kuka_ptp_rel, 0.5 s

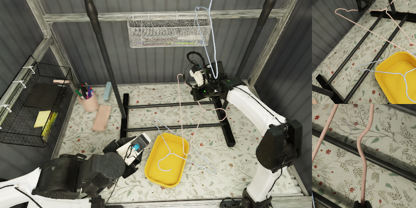R joints 17 103 96 -40 -10 -2, 460 -126 229, 57 38 -73, 44 -89 -12, 3. L joints -86 47 70 -59 -46 2, 136 115 354, 75 -52 -41, -66 -61 -44, 37. Camera -133 51 871, 64 0 -77, -3 -100 -3

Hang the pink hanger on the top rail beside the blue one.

R: PTP_REL {A1 -2.85, A2 5.21, A3 7.10, A4 5.60, A5 -12.58, A6 -15.88}
R: GRIP(0.0)
L: PTP_REL {A1 -5.78, A2 13.04, A3 1.51, A4 -0.65, A5 -18.49, A6 -20.27}
L: GRIP(35.8)
